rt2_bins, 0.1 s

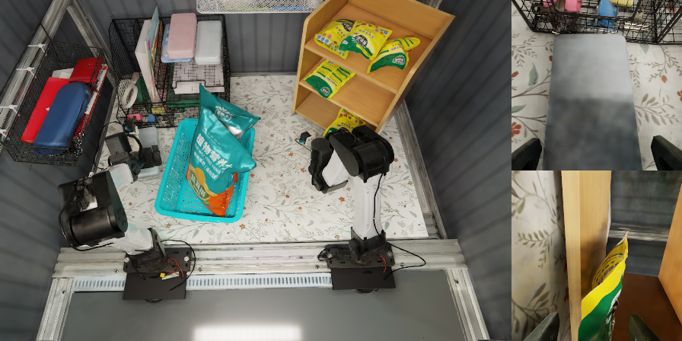R 405 -299 38, 80 -56 -22, 18 -12 98, 55. L 354 390 51, 69 9 -72, 14 -99 1, 89. Camera -186 -5 936, 46 1 -89, -2 -100 -2

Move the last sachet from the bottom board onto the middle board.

0 128 128 128 128 128 128 99 128 128 128 128 128 128 0
